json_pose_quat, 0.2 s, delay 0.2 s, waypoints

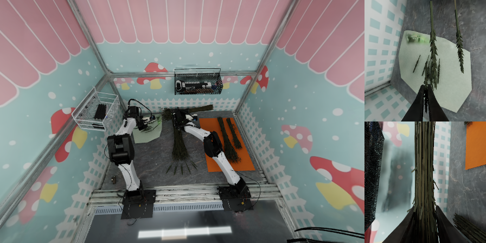R 578 -38 183, 84 -51 -18, -25 -8 -97, 37. L 497 318 122, 51 -16 -85, -83 -36 -43, 6. Camera -126 55 884, 65 -4 -76, -5 -100 2
{"right": {"position": [0.578, -0.038, 0.183], "rotation": [0.258, -0.440, 0.629, -0.587], "gripper": 0.037}, "left": {"position": [0.497, 0.318, 0.122], "rotation": [0.085, -0.783, 0.558, -0.263], "gripper": 0.006}}

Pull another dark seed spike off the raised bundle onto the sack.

{"right": {"position": [0.580, -0.042, 0.182], "rotation": [0.253, -0.445, 0.626, -0.589], "gripper": 0.000}, "left": {"position": [0.494, 0.321, 0.134], "rotation": [0.082, -0.781, 0.546, -0.292], "gripper": 0.000}}
